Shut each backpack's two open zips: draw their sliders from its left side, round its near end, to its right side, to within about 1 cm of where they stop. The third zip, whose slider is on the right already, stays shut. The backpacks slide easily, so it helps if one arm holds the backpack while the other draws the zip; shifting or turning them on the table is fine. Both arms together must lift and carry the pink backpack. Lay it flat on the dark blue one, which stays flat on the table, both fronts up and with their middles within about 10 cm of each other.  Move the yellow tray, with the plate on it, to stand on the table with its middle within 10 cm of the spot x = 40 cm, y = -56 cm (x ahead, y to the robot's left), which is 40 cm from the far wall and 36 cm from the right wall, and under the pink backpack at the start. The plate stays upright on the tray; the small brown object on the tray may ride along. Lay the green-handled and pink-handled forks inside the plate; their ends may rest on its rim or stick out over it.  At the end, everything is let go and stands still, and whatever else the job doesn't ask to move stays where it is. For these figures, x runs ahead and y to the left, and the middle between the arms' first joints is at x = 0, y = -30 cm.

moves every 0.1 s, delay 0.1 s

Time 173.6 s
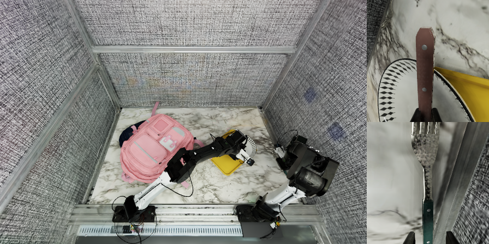C550 R650719343528596502595472516030 L591707363570569518447567448010

R502511500 L500509505501497501491
R501511499 L500509505
R501509499 L500509505501497501491
R501507498 L499509505500497502491
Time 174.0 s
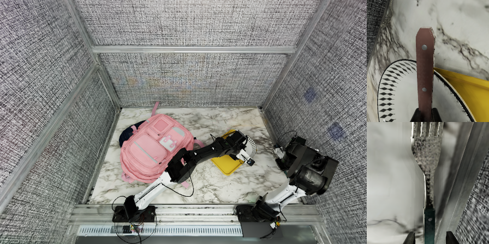C550 R650722343528596502595472516030 L592707363571569518448568448010

R501504499 L499508504500497502491
R501504498 L498507504500497502491
R500504498 L496508503500497502491
R500504498 L496509503500497503491
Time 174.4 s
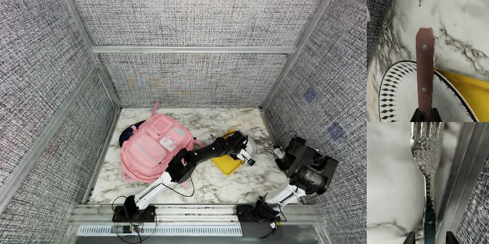C550 R650722343529596503594471515030 L592707364571568519448568448010

R500503498 L496509502500498502491
R501502498 L496508501
R501502498 L497508500
R501502499 L498506500
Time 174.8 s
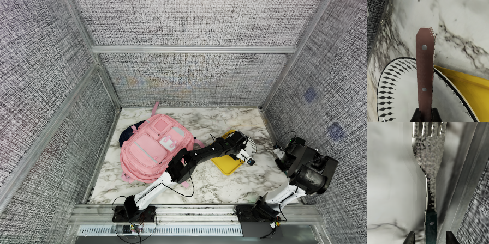C550 R650722343529596502595471515030 L592708364570569520448568448010

R501502499 L498504500
R501502499 L498503500
R501502499 L498503500
R501502499 L497503500
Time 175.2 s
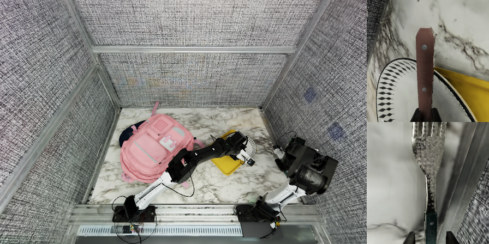C550 R650722343529596502595471515030 L592709364570568520449568448010

R501502499 L497503500
R501502499 L497503500
R501502498 L497503500
R501502499 L497503499
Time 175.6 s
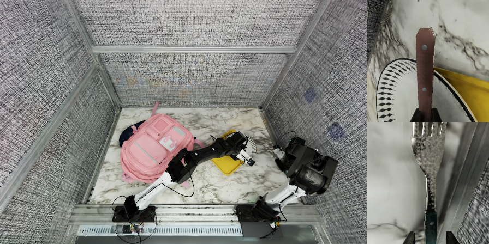C550 R650722343529596502595471515030 L592709364570568520449569448010

R501502499 L497503499
R501502499 L498503498
R501502499 L498502498
R501502499 L498502498
R501502499 L498502499
R501502499 L498502499
R501502499 L498502499
R501502499500501500470 L498502498499500502517
R501502499500501500470 L498502499499500501517
